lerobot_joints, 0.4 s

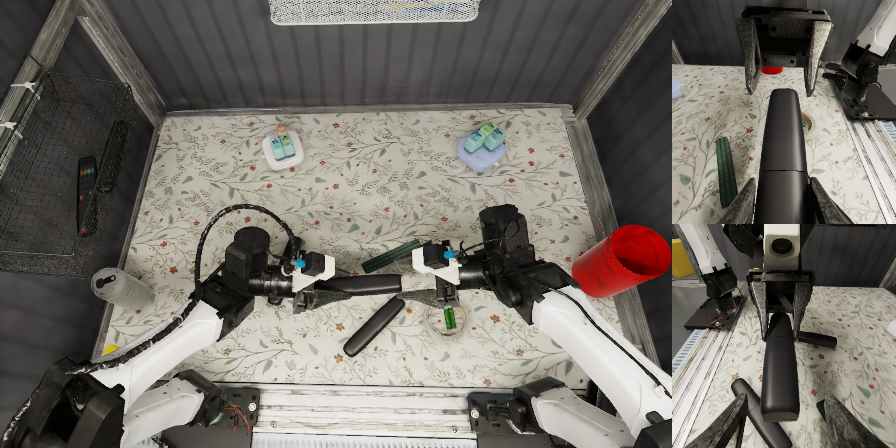R joints 18 70 40 -16 -63 -45, 212 -75 191, 0 95 -32, 100 1 2, 55. L joints -29 73 30 15 56 24, 205 33 167, 3 -96 -28, -100 -3 0, 35. Camera -1 -3 868, 42 7 -90, 2 -100 -6
{"right_j1.pos": 17.5, "right_j2.pos": 69.6, "right_j3.pos": 39.8, "right_j4.pos": -16.4, "right_j5.pos": -63.4, "right_j6.pos": -45.4, "right_grip.pos": 61, "left_j1.pos": -28.8, "left_j2.pos": 73.1, "left_j3.pos": 30.0, "left_j4.pos": 15.0, "left_j5.pos": 55.7, "left_j6.pos": 24.0, "left_grip.pos": 39}

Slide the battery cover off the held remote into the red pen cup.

{"right_j1.pos": 20.6, "right_j2.pos": 71.1, "right_j3.pos": 37.7, "right_j4.pos": -9.2, "right_j5.pos": -63.2, "right_j6.pos": -40.5, "right_grip.pos": 62, "left_j1.pos": -28.8, "left_j2.pos": 73.4, "left_j3.pos": 30.1, "left_j4.pos": 15.2, "left_j5.pos": 55.3, "left_j6.pos": 23.8, "left_grip.pos": 0}
